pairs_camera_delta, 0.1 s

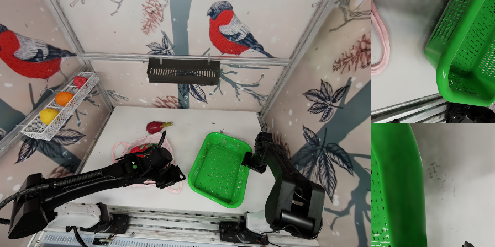R 336 224 772, 4 50 86, 89 37 -25, 49. L -34 250 654, 59 43 68, 79 -48 -38, 56. Camera 814, 0 -64 -77

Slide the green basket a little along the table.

R: position x=-15 y=-5 z=+0 rotation rx=+1.3 ry=-4.1 rz=+1.3 grip=+1 | L: position x=+0 y=+0 z=+0 rotation rx=+0.0 ry=+0.1 rz=+0.0 grip=-1
